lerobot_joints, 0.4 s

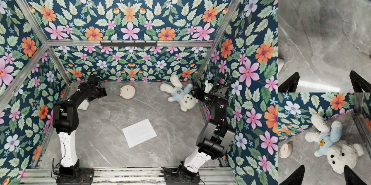R joints -29 100 80 -25 -36 6, 453 -447 209, 77 23 -59, -11 -87 -48, 71. L joints -7 127 104 -42 -3 -27, 527 250 79, 42 0 -91, 32 -94 14, 92. Camera -99 -50 935, 61 -1 -79, -1 -100 1
{"right_j1.pos": -29.0, "right_j2.pos": 100.2, "right_j3.pos": 79.8, "right_j4.pos": -25.0, "right_j5.pos": -36.0, "right_j6.pos": 5.6, "right_grip.pos": 77, "left_j1.pos": -7.2, "left_j2.pos": 127.2, "left_j3.pos": 103.8, "left_j4.pos": -41.7, "left_j5.pos": -2.8, "left_j6.pos": -26.7, "left_grip.pos": 99}

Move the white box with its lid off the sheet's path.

{"right_j1.pos": -29.0, "right_j2.pos": 100.2, "right_j3.pos": 79.8, "right_j4.pos": -25.0, "right_j5.pos": -36.0, "right_j6.pos": 5.6, "right_grip.pos": 78, "left_j1.pos": -2.6, "left_j2.pos": 126.4, "left_j3.pos": 108.6, "left_j4.pos": -52.5, "left_j5.pos": -8.1, "left_j6.pos": -43.8, "left_grip.pos": 100}
